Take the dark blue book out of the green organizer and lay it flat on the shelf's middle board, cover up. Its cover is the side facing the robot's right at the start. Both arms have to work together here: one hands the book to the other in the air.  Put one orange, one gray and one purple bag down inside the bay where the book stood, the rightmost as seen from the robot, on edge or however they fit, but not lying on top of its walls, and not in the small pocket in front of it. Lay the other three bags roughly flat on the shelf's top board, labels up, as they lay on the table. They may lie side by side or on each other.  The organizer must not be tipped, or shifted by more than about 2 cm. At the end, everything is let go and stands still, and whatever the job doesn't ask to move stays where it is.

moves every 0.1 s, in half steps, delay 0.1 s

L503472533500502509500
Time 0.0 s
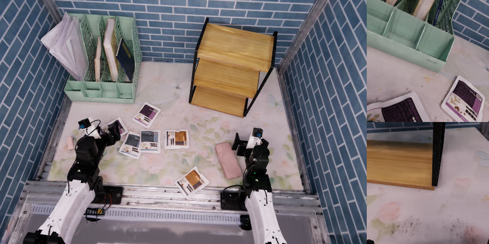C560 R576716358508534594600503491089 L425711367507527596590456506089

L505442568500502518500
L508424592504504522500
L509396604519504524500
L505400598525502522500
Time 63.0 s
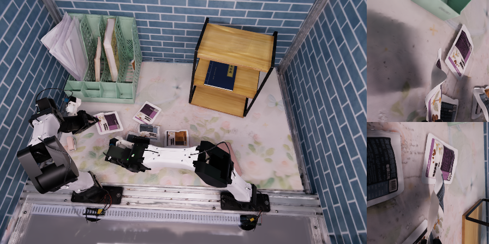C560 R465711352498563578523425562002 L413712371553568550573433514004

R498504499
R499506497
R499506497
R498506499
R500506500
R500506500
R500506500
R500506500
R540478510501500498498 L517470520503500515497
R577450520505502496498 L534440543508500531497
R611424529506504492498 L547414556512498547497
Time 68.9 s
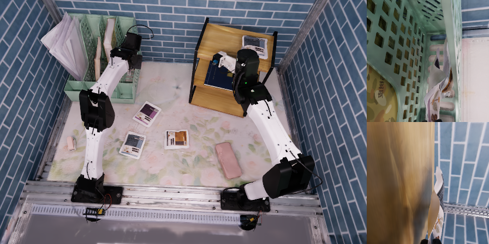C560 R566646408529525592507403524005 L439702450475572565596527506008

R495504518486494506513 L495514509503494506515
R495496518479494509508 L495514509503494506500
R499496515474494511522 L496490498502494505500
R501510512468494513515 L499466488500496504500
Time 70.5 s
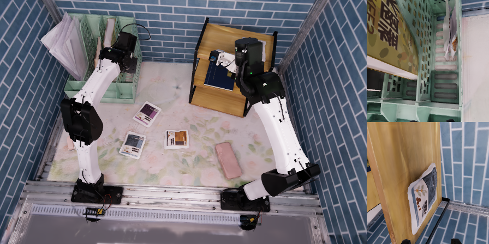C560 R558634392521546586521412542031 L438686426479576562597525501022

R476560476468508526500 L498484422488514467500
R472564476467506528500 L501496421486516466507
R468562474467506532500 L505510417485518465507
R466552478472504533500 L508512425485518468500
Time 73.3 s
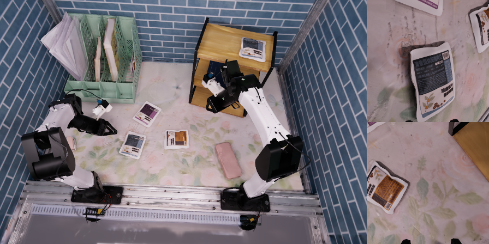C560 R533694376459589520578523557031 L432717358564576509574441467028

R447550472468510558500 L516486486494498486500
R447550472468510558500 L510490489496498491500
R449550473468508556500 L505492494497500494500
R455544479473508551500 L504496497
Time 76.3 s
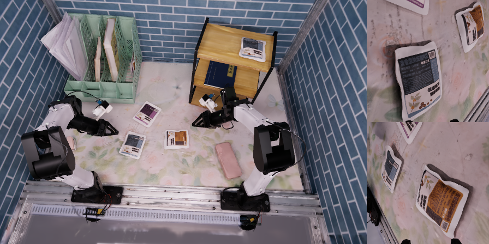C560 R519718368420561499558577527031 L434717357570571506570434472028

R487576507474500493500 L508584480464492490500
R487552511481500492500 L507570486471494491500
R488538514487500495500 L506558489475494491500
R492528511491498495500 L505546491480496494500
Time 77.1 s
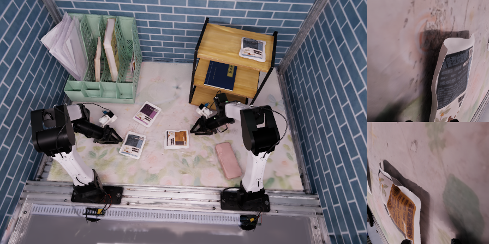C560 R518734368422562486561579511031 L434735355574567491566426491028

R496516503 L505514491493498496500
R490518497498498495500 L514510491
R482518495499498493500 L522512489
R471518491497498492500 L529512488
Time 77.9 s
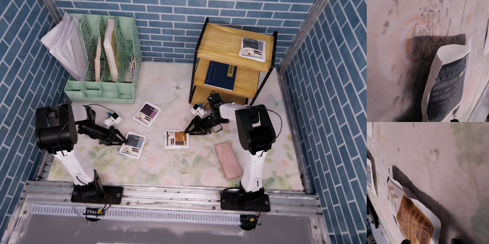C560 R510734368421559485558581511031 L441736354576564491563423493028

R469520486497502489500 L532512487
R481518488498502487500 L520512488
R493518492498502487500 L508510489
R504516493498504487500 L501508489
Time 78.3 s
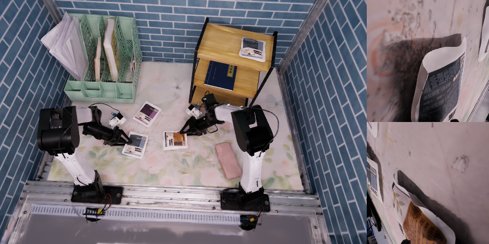C560 R506734367421559484558581511031 L445736354577564491563423494028

R505514494499502488500 L499506488
R505516494500502487468 L499506488499500506472
R505516494500502487468 L499506488500500504472
R505512496501500489488 L500504487498500504489
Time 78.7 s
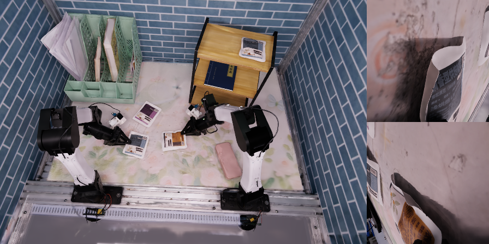C560 R505734367420558484557581509011 L445736354576564491564423494007

R506514497503500486490 L500504487498500504494
R506514497503500486490 L500504487498500504494
R508514497502500488491 L500504487498500504494
R510494498508502489491 L498482490504500505494
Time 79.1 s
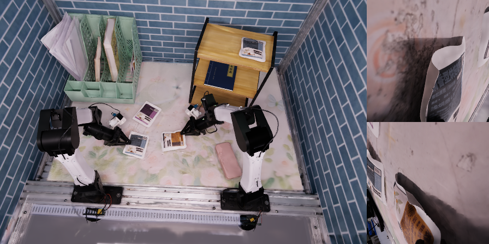C560 R505733366420558484558581510010 L445736354576565492564424494007

R513474500514502494491 L495462493512502504494
R514434503526502498491 L493424496525502504494
R514402507535502507492 L494394499535500502494
R512378511541500512492 L495376497539500503494
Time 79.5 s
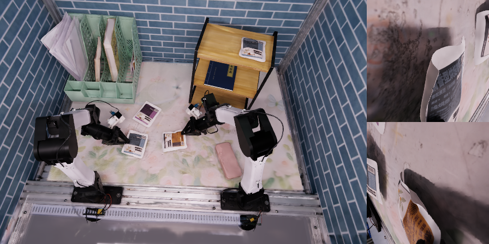C560 R506727365422562490560578515007 L444728354573569500568428484007

R509368514544498516493 L496370495538502500494
R503404511530498516495 L496412498523502499494
R499438506517496516500 L497450501511500497494
R496468503506496514500 L498480499
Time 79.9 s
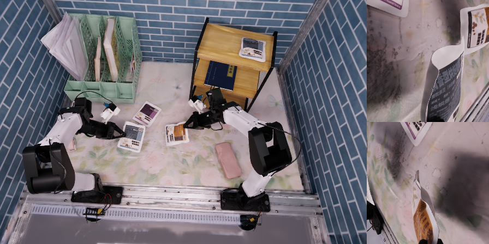C560 R508714366422562502560575529004 L444713354571570511569434471007

R495476502502494513496 L499488502
R494474503503494515496 L497488505
R494472503503494515496 L499488506
R493472505503496515496 L500488509
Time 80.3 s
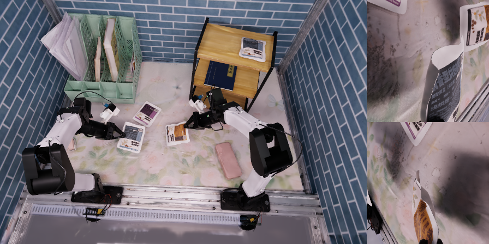C560 R509714366422563502560574529004 L443713353571570510570433473007

R491474504503496515496 L503488508503502495494
R488476501502496513497 L503490508
R490480502504496509497 L503494504
R494484503503498506497 L504498500
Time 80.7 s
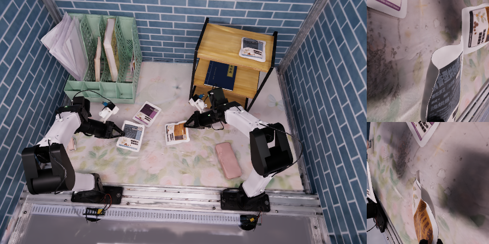C560 R508713366419559500556577529004 L443712354572569511569433471007

R495488504 L503498499
R497490505
R500492504
R501496503
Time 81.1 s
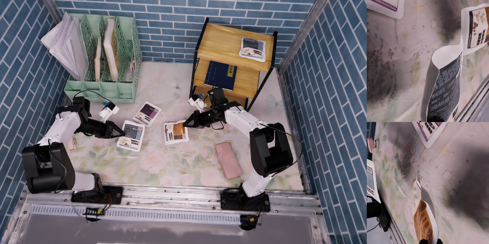C560 R507711367418557500555578531004 L444712354573568510568432471007

hold
hold
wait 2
R509472505499512502497 L496492516505494512494
R519444508500524504497 L492484532509488521494
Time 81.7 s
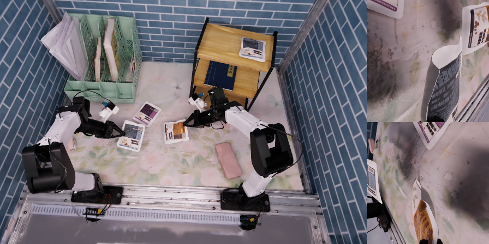C560 R507710367418557501554578531004 L444711354573568511568432472007

R522430509501530507497 L489478542513484527494
R527430512498538508497 L486474552516480533494
R528444515492542507497 L482476556517476536494
R527470514488538505497 L480482551516478533494
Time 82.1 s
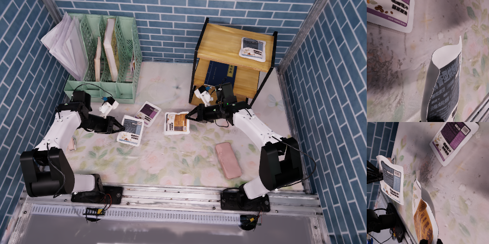C560 R510694368415550516553580527004 L443708360564575519577442473007

R530468525489542508497 L477480558517472536494
R535464532490548511497 L475476566522470541494
R530478529492540507497 L479478557521474534494
R532472535494542511497 L475472564524472535494
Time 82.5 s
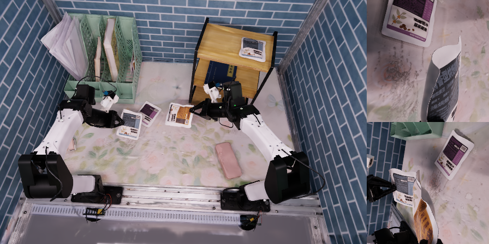C560 R514685371417546531552584516004 L442705366550582527586455477007

R535472541495546513497 L471468568527468539494
R546470542495552518497 L472458580531466544494
R550460542499556520497 L470452588535464545494
R553450528500556522497 L465452592535460545494
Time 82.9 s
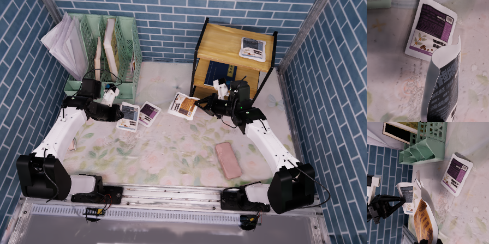C560 R519678375421539548547588506004 L440701374532586540595473482007

R554444517499556524497 L462452593534460547494
R554440504499554524497 L462452589533460544494
R554438497498552521497 L463450584532462542494
R547454497495546518497 L465452572531466536494
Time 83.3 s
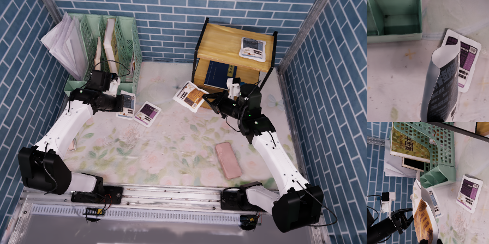C560 R525664373430528566536593499004 L438696385510585551599494492007

R543458495493546514497 L466452568529468535494
R545458496490546515497 L469452567529468535494
R541454495491544513497 L473452565528470533494
R546438504495548513497 L474452567529468535494
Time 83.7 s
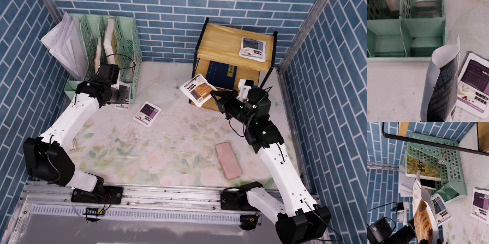C560 R530655371441523577528596493004 L435692393492582557600509501007

R548436512495552513497 L472450571531466539494
R543454518493544510497 L476454562530470534494
R546462538493548510497 L475456564532468535494
R548468555491554509497 L474456567532466537494
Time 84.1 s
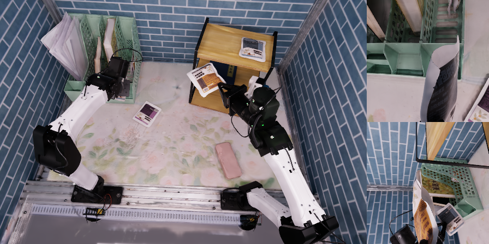C560 R535642371455518587520598491004 L433690401475575561596524510006

R536480553492546507497 L480456560531470532494
R535484566493546505497 L482460565532472530494
R538494579494548503497 L483460568532472530494
R536484578495546504497 L484460573530472529494
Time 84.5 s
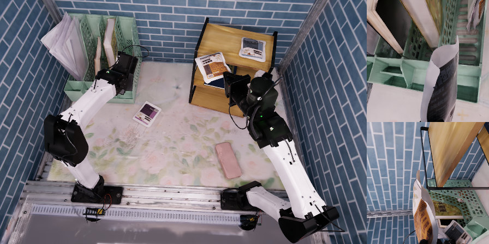C560 R539637380471519594515598485004 L432688410459566563591537520006

R533484583498544504497 L490466579526478523494
R533486587500542504497 L491472581523482517494
R532490594501542503497 L491474586522486514494
R527496573501534503497 L492476563519488512494
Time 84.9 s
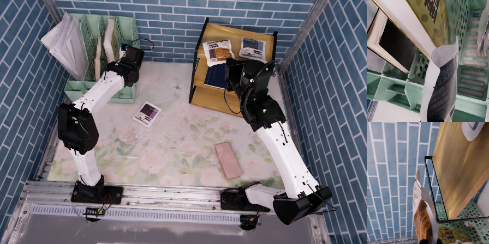C560 R541634392487520597511598481004 L434687423452560564587541526006

R523500573504528502497 L485486558517488511494
R523502580505522503497 L485490560515488510494
R521502597505520503497 L486494574516490508494
R516506581504516502497 L486494561514490507494
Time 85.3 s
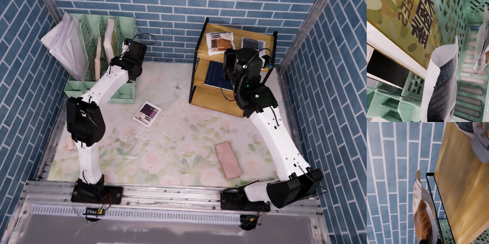C560 R543634404495520598508598481004 L434689432451558565587542528006

R510522575504512502497 L486510556512490507494
R508532572504510502497 L489522560512490507494
R507528565505508503497 L492520554512492507494
R504538552504506502497 L493534553512492507495
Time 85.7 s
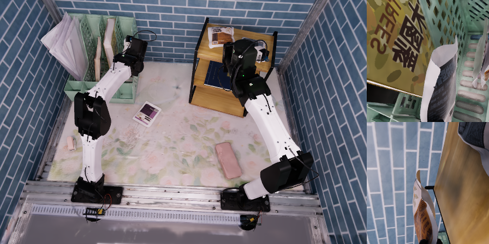C560 R544639414498521598508598479004 L433695440450558564586543529006

R502538535505506503497 L491536547513492505495
R503532524505506503497 L493520544516492504495
R502536522497506501514 L492518537516492504495
R504528518493506501500 L493516530517492502495
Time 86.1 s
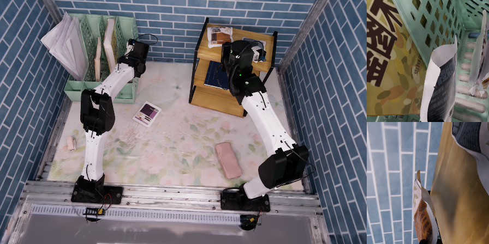C560 R544641416498519598507598481006 L433703444449558563585544528006

R502526517490504502500 L495512527517494502495
R502526517487504500500 L493518521514494503495
R502528517482504500500 L492526516510494503495
R503532515482506500500 L492530511507492504495
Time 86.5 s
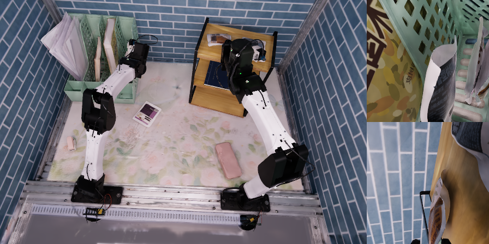C560 R544640417498521598506598479016 L433705447450556566586542529006

R503538515480506499500 L491528509507492504495
R503544515481506497500 L491526509509492505495
R503542515481506497500 L492522507509492505495
R504542518477504497516 L491516509509492505495
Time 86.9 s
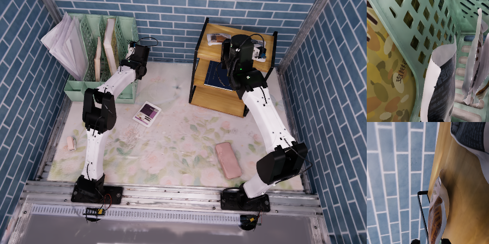C560 R544641417498526596506596474016 L433708447450557565586543529006

R503540520470504498516 L490510506509492505495
R504540518474504498508 L490506506509492505495
R503546511479506498500 L489506503509492505495
R503554506481506497500 L489506503507492504495
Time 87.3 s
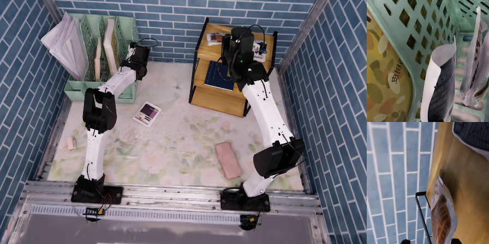C560 R544640419498533594506594467032 L433709448450556566586542529006

R504546509486506497500 L489506503507492504495
R503538511490506497500 L489502503506492505495
R502534513492506498500 L490500502506494505495
R502530513493504496500 L491500500504494505495
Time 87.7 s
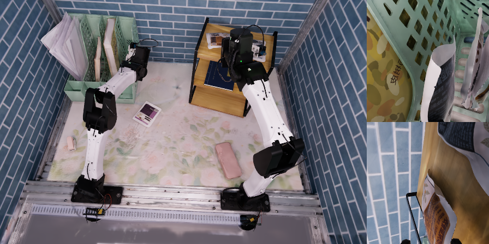C560 R544643419498537593506593464032 L433710448448554566585543532006

R504522509495504497500 L496500500
R505510503 L497496501
R504500500 L500496500
R503498499 L502496501
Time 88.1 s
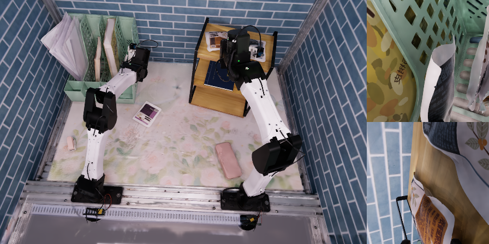C560 R544646420500539592507592461032 L432710448446553565583544533006

L502496501
L502496501
L502496501
L502496501
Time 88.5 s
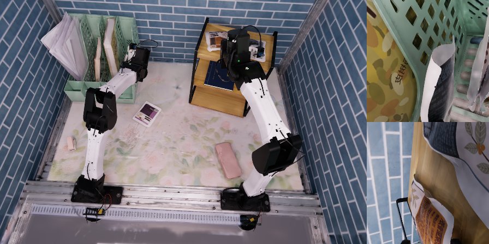C560 R544646420500539592507592461032 L432710448446553565583544534006

L502496501
L502496501
R500494475 L502496501499502497517
R500492453 L502496501499502497517
R501476428 L502498501498502499513
R498454413
R498448418
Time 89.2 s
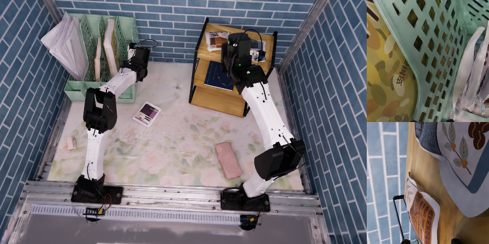C560 R544644412500539592507592461032 L432709448446552566583543534021

R485476422498494486500 L503480490
R470506428493486469500 L503456481
R455538440491480457500 L502428467
R454554453490478450500 L503402456
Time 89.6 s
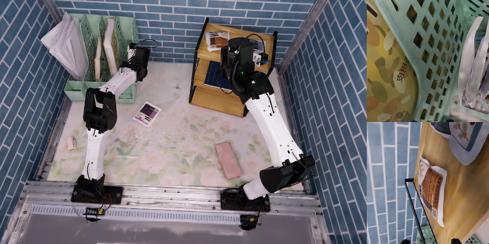C560 R539640401498538592516591463032 L431709447445555564583546532021

R474540473494484461500 L503404463508500497500
R481528481498486465500 L505404448509500496500
R481520481500486466500 L502422431506500497500
R473524479502484467500 L503438420
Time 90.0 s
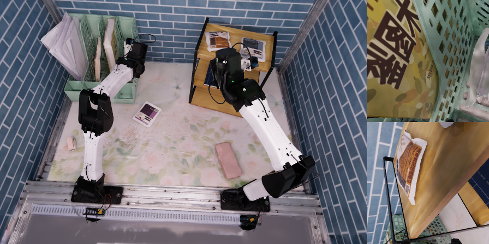C560 R534649397497543590536585460032 L430698441446554564584543534021

R465526477502480462500 L504440414502502501522
R464526479503480461500 L504436412504500500522
R471516482504482466500 L500446423504500502512
R467522481505480464500 L498450431505498503524
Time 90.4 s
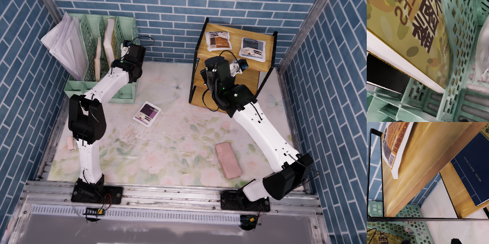C560 R527655394495546589554576463032 L430691429447555565584543532043

R465528481505478460500 L494456434505498503523
R455538479504476454500 L493464431503498504535
R450538478504474454500 L493462431503498504523
R450542483503474452500 L495464450505498503512
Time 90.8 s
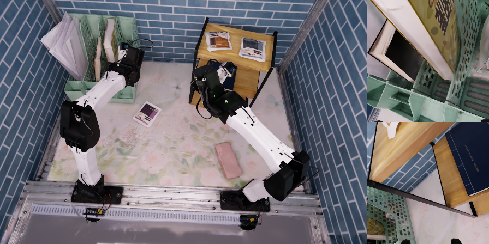C560 R520662390493548588572563471032 L430687421447555565584543532088

R451550486502474449500 L496474464
R449558489502474449500 L496482478
R449562489500474448500 L499488481
R447560488502474449500 L498488483
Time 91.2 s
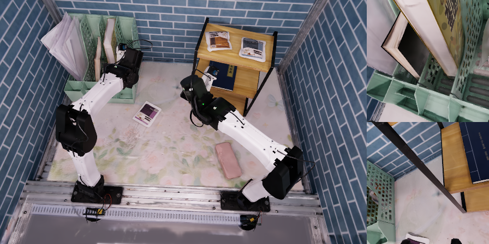C560 R512671386492550586588544483032 L429685419447555565584542533088

R447558488502472449500 L498486483
R448560486502472449500 L498486486
R450558487502472449500 L500484491
R450558487502474449500 L500490496
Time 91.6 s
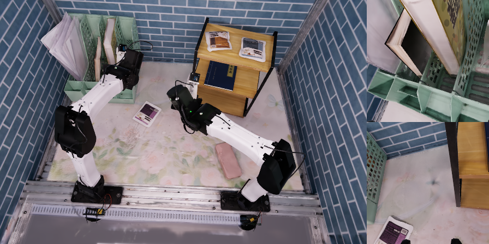C560 R504680383491553585598521497032 L429684417446553565584543534088

R451558486502474449500
R452558484503474447500 L500504500
R452558484503472447500 L500504500
R454556485502472449500 L500504500
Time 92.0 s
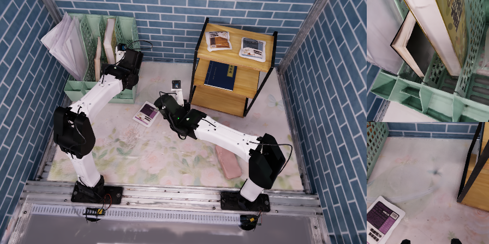C560 R496689381492555583599497511032 L429683417446553566583543534088

R454556485502474449500
R454552485502474449500
R451548486502474449500
R450538487501474451500
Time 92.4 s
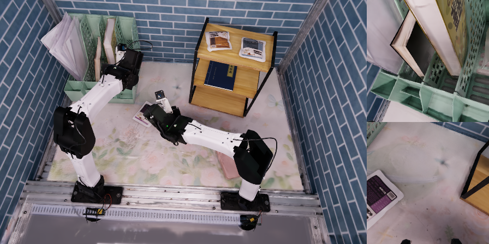C560 R489699377495558581593473526032 L429683417446553566583543534088

R451534490501474451500
R454536489499474450500
R456542488497474446500
R458544489495474445500
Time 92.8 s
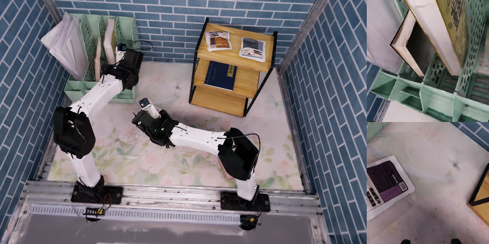C560 R480705376496559581580454538032 L429683417446553566583543534088

R458546489495474445500
R459544492493474444500
R461546493494474443500
R460546495492474442500
